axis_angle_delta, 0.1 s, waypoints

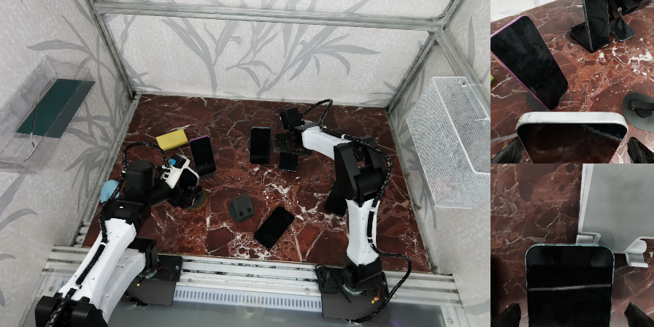R 469 -132 39, 47 -3 -88, -7 -100 0, 86. L 236 209 143, 68 -50 -54, -59 -81 1, 91. Camera -179 12 898, 55 3 -84, 7 -100 1

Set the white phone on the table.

right position: 1.6 0.4 0.1; rotation: 0.72 -0.69 0.06 2.1; gripper: 8.6
left position: 0.9 0.0 0.6; rotation: -0.01 -0.87 0.49 2.4; gripper: 9.1
